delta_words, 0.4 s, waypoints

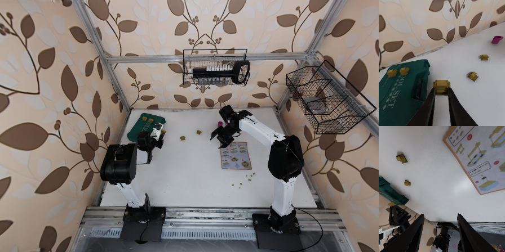R 121 749 484, -43 90 3, 63 32 -71, 60. L -199 780 578, 32 37 87, 89 18 -41, 25. Camera 881, -3 78 63, 100 4 0

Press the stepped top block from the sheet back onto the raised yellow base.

L left 125 down 11 away 75 tipnear 5 ccw 13 tipright 8 close 25
